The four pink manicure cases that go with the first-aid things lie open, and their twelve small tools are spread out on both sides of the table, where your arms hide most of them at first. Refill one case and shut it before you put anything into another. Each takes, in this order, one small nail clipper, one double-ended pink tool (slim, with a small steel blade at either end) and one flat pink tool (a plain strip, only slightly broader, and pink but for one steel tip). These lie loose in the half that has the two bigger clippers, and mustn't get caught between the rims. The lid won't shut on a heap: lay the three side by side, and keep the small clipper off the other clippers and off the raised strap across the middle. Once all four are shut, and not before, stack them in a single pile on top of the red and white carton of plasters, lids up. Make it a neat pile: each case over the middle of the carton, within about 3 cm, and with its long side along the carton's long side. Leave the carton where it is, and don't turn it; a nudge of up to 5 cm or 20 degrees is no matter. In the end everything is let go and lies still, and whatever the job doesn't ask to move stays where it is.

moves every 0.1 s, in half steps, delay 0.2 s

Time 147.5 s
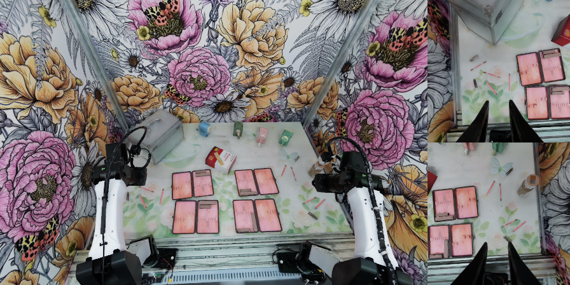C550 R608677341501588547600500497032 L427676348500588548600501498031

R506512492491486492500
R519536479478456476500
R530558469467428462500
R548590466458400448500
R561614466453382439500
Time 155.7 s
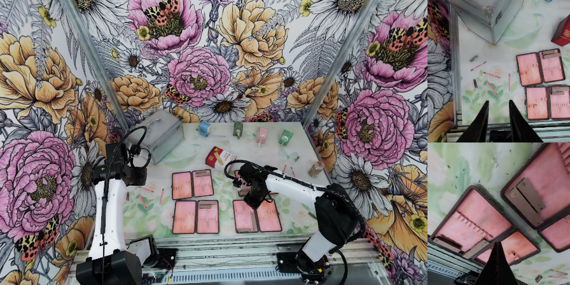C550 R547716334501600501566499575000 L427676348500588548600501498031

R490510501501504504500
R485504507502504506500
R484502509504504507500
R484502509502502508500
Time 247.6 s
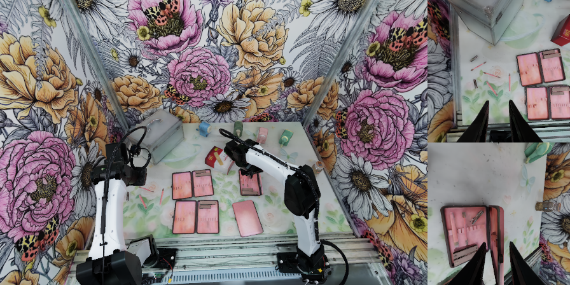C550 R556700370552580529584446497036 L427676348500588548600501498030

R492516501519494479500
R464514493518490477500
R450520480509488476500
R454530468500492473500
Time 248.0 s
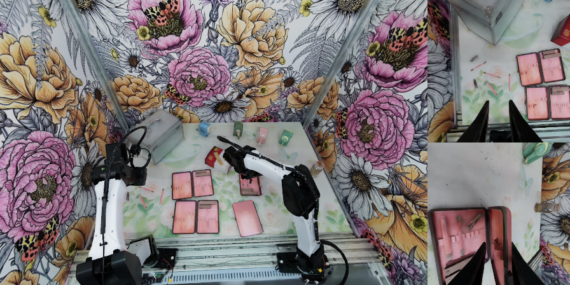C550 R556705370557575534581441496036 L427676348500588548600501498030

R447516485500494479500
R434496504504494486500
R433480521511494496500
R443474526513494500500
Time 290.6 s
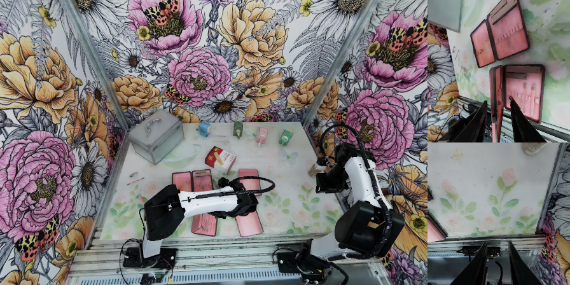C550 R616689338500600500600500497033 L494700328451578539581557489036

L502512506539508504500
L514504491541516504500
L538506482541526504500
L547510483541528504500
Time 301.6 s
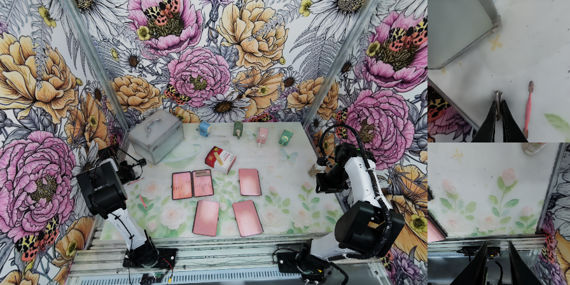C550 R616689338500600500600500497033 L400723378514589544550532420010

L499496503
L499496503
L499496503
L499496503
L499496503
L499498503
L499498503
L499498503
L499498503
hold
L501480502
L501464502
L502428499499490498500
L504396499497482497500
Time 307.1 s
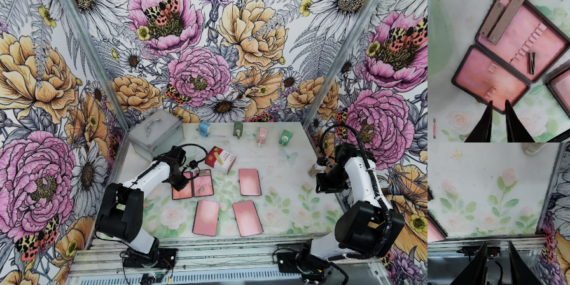C550 R616689338500600500600500497033 L462712358512598518568505427021

L345502514482542516500
L345508514482540516500
L349512514483534514505
L354514517485528511505
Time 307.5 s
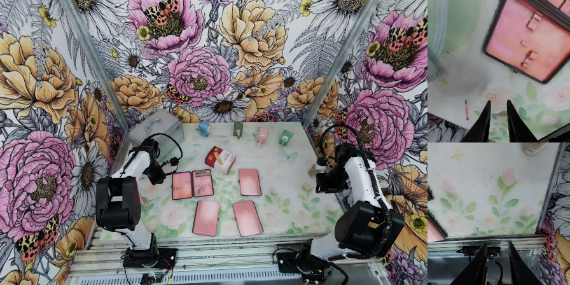C550 R616689338500600500600500497033 L439711362506599512558506419025

L377512516487520506500
L397510514489514504500
L431506507492508501500
L453502504493504498500
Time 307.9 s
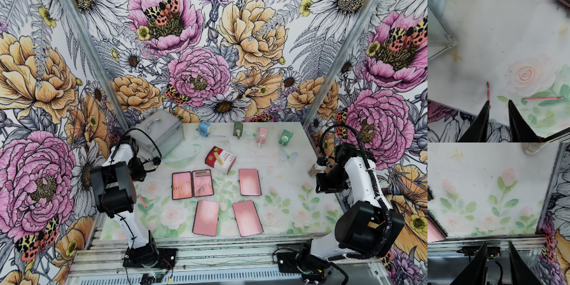C550 R616689338500600500600500497033 L412715368500600505550504414029

L476498497495502497500
L489494493495502497500
L497492490495502497500
L497492490
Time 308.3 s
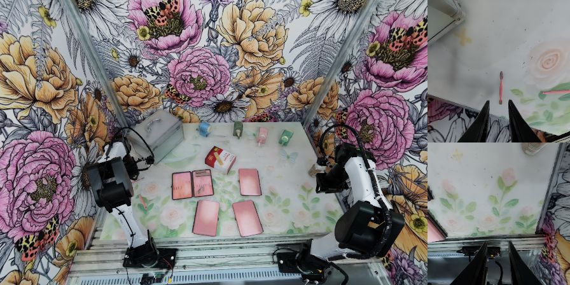C550 R616689338500600500600500497033 L405717370498600504549504413029

L499492490
L499492490
L499494492
L500496494
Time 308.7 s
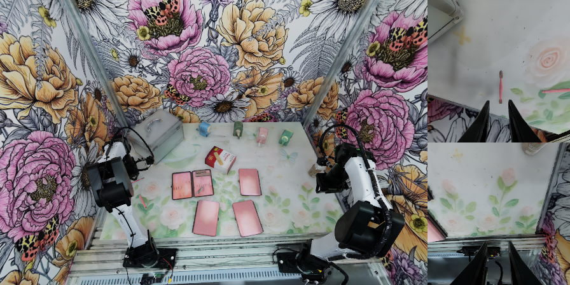C550 R616689338500600500600500497033 L405717370498600503548504412029

L501498496
hold
hold
hold
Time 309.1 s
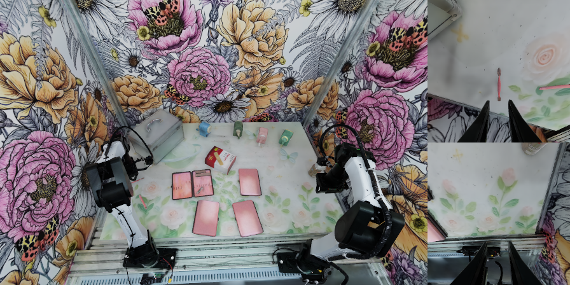C550 R616689338500600500600500497033 L404716369499600501548502412029

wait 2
L501516504
L501530502501500497500
L501544502
L501554497
L501550497
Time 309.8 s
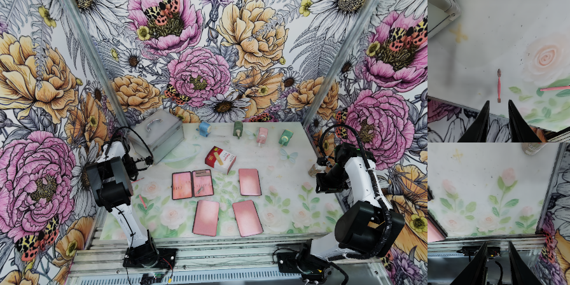C550 R616689338500600500600500497033 L404718369500600501548501412029

L501540502
L499532504
L501528504
L502524499
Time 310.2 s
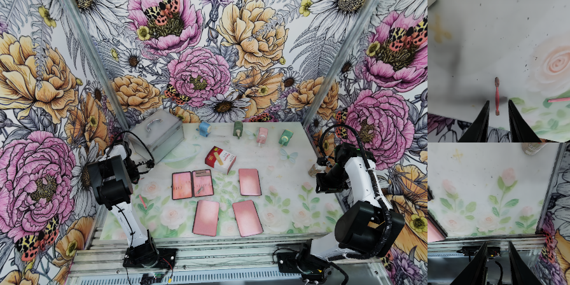C550 R616689338500600500600500497033 L404724369501600501548500412029

L501518497
L503516497502500499495
L501516497502500499495
L503516497502500499492
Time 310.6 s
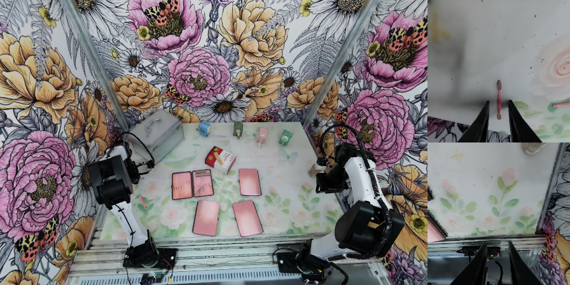C550 R616689338500600500600500497033 L404725369500600501548501412028

L503516497501500502492
L501516497501500502492
L501516497501500502492
L501516497501500502493
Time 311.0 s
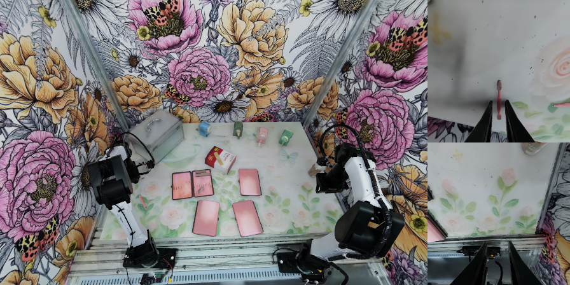C550 R616689338500600500600500497033 L404725369501600502548501412019

L501516497501500502494
L501516497501500502495
L501516497501500502495
L501516497501500502495
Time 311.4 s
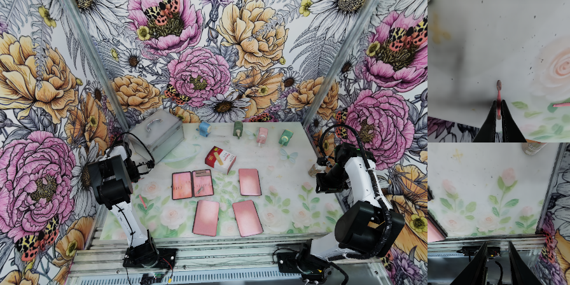C550 R616689338500600500600500497033 L404725369501600502548501412007

L501516497
L501516496
L503516495500500500506
L501512497
L501506497
L502506499
L500506500
L500508500
L500508500
L500506500
L500506500
L500508500
L500506500
L500490500
L500474500
L506438498500486500500
L511402496500472500500
L565400494500442500500
L621412485500416500500
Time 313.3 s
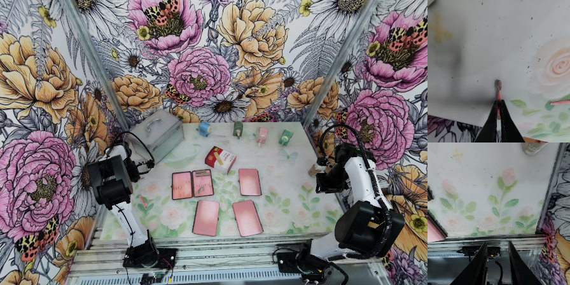C550 R616689338500600500600500497033 L404723369501600501550500414006

L667432478499410498500
L683454475497408499500
L675468476497406499500
L668472480499402498500
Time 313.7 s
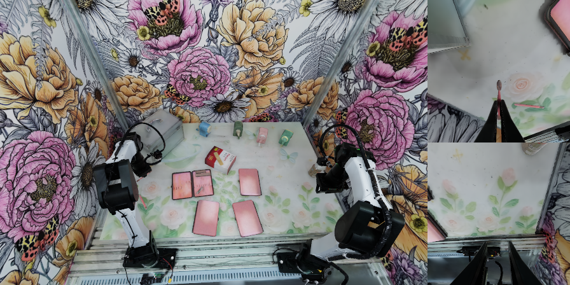C550 R616689338500600500600500497033 L422712370500600502574501433006

L666476481502402499500
L665478483504400499500
L664484481504402499500
L663488484502402499500
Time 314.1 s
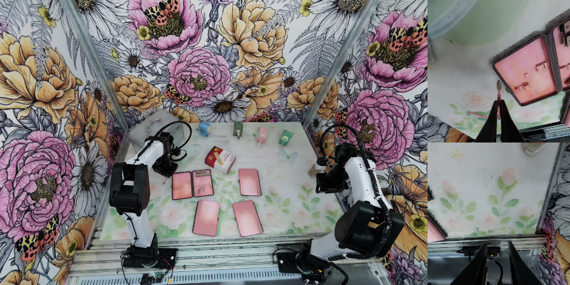C550 R616689338500600500600500497033 L447711368500600500592500460006

L669496509509416495500
L672504527514430491500
L630526520511452494500
L587542510508470498500
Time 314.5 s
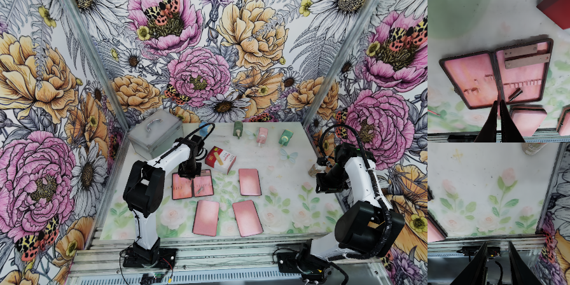C550 R616689338500600500600500497033 L479712365500600502600500500006

L534542495501482502500
L501538491498488507500
L493522490498492507500
L496510493499496504500
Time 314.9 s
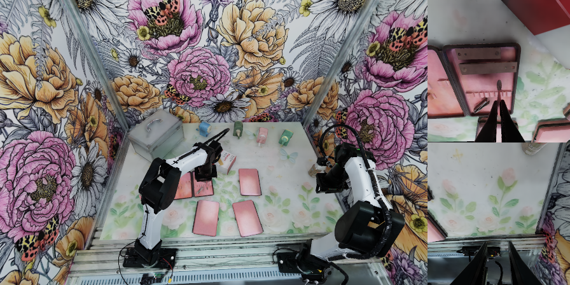C550 R616689338500600500600500497033 L494719365502600502599498512006

L497502499
hold
hold
L497500497
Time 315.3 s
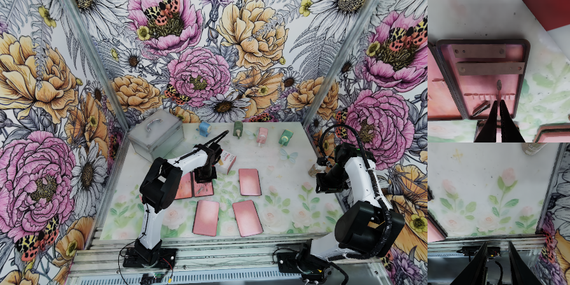C550 R616689338500600500600500497033 L493721364501600501599499514006

L497500497
L496498499
L496498501
L497496503
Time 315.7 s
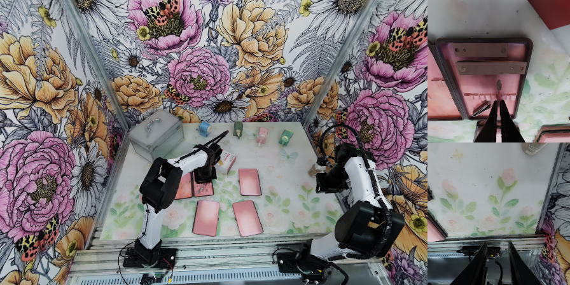C550 R616689338500600500600500497033 L493721364500600501599500515006

L499496503
L501496502
L501496502
hold
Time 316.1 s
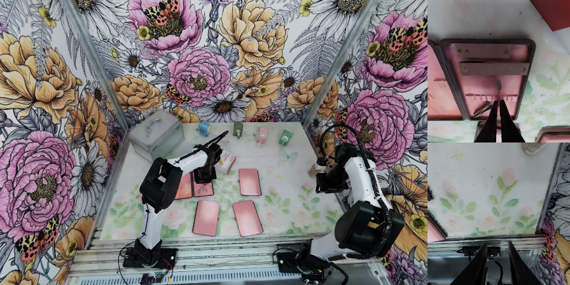C550 R616689338500600500600500497033 L492721364499600501599501515006

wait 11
L502498499500500500514
L502498499500500500510
L502482499500500500505
L500464500
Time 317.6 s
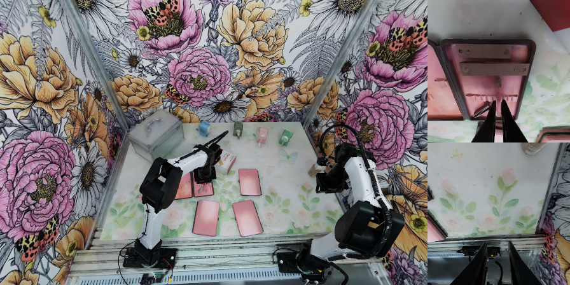C550 R616689338500600500600500497033 L492721364499600501599501515013

L468444491500494500500
L433430479500490500500
L385436463502486499504
L347454454501484502500
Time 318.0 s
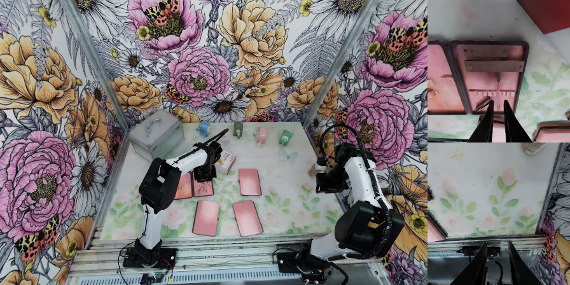C550 R616689338500600500600500497033 L492716364500600502599500516016

L329484450499482503506
L332500455499484503500
L336516458499484504506
L339524463503484503500
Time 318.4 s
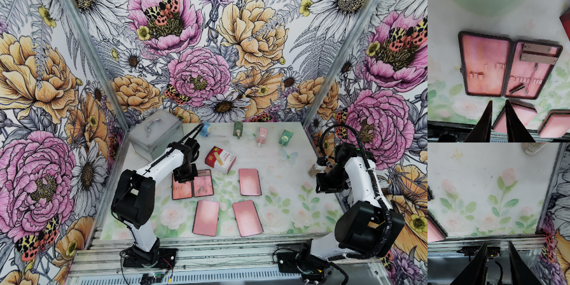C550 R616689338500600500600500497033 L468707357500600505596498528021

L341532460503480503505
L339538457501476502500
L361538458499474503500
L384536459496476501500
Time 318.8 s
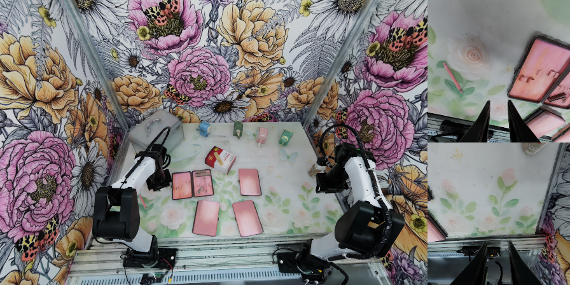C550 R616689338500600500600500497033 L443709351499600504591499541027

L422530466496482499500
L447522473496484499500
L474516483497492499500
L488514489
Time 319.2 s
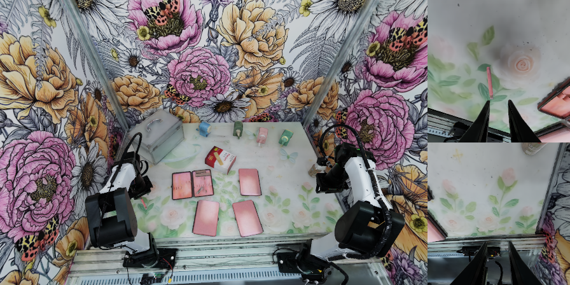C550 R616689338500600500600500497033 L422714343498600502582501557028

L496514493
L498512494
L498512494
L498512494
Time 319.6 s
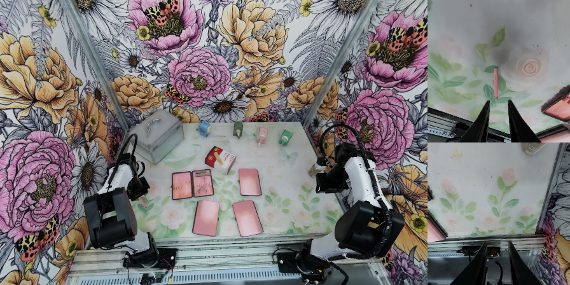C550 R616689338500600500600500497033 L419715342498600502580501560028

L498510494
L499508496
L501506497
L502504499
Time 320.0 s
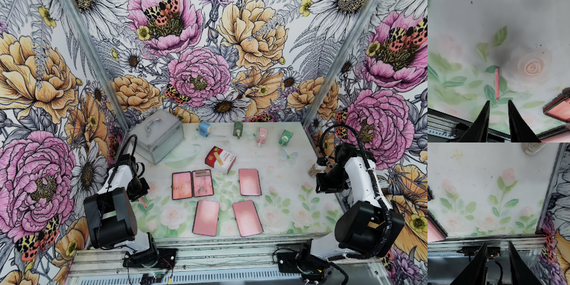C550 R616689338500600500600500497033 L419715341498600501580501560028

hold
hold
hold
hold
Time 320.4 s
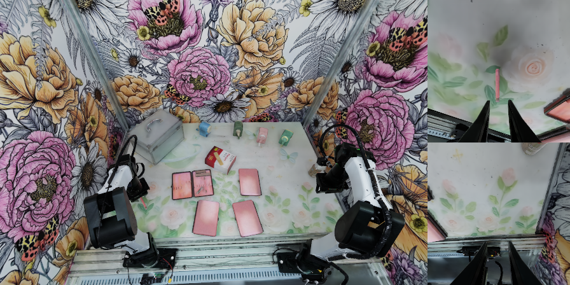C550 R616689338500600500600500497033 L419716341498600501580501560028

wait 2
L500510500
L497522499
L495538497
L493546498
L492540502
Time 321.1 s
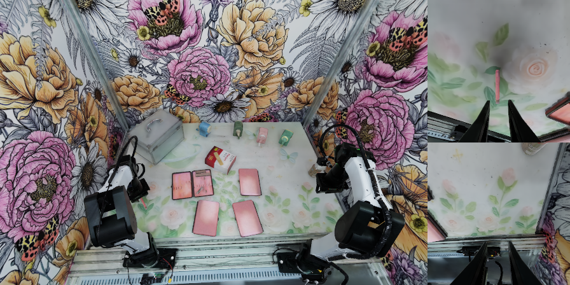C550 R616689338500600500600500497033 L419718341498600500580501560028

L494530508
L495520510
L495516510
L495510506
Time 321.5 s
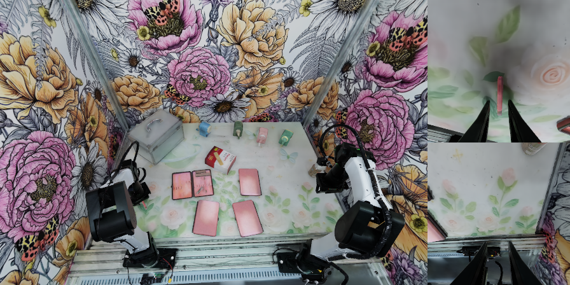C550 R616689338500600500600500497033 L418724340499600499580502560028

L497508505
L497508503501500502495
L499508503501500502495
L499508503500500500492
